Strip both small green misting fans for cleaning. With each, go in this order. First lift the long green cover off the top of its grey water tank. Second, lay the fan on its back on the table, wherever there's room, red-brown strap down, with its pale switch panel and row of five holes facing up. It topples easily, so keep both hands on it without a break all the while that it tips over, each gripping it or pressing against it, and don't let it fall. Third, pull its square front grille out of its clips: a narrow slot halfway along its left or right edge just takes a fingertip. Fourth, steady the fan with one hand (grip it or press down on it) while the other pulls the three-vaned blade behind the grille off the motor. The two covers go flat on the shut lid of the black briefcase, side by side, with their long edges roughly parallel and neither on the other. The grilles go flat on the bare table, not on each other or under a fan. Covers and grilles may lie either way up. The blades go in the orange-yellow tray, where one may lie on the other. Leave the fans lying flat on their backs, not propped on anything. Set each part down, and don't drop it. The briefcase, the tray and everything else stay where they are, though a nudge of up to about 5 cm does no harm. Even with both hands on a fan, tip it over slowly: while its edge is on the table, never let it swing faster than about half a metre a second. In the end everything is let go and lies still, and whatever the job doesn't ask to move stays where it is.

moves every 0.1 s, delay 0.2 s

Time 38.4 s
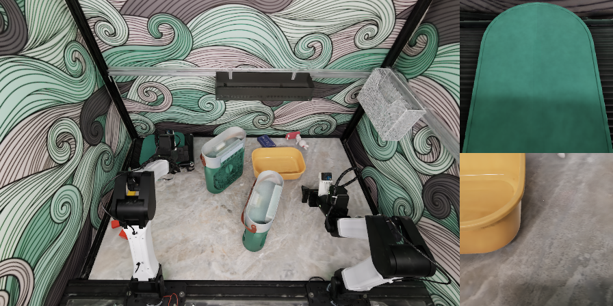C549 R590706379496544590600502504093 L436696419489563577599502513093

L515459454503498500500
L511470458502497500500
L505479470501497500500
L506477470503497500500
L508474468504497500500
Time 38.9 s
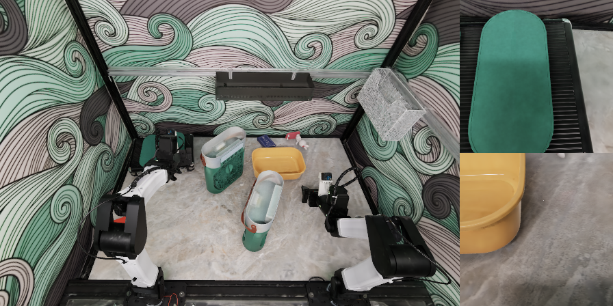C549 R590706379496544590600502504093 L444683401491563577599502510093

L512473459504498500500
L509472471505498499500
L508473471506498499500
L509477469505498499500
L512479460504498500500
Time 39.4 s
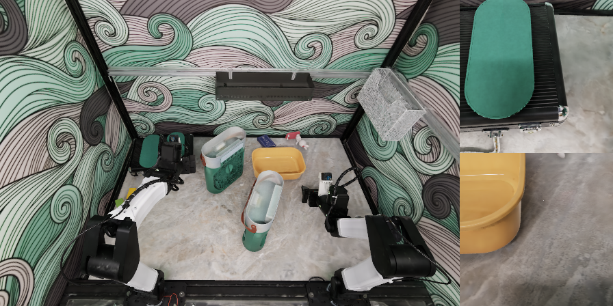C549 R590706379496544590600502504093 L450678390493562578600502508093

L510478470505498500500
L509476472506498499500
L510478470505498499500
L514478463504499499500
L510479472505499499500
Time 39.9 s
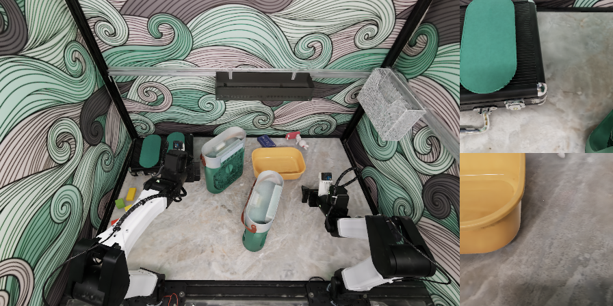C549 R590706379496544590600502504093 L456674378495560579600502505093

L509479473505498499500
L511481471504499499500
L516479466504500499500
L511480474504499499500
L508480475504498498500
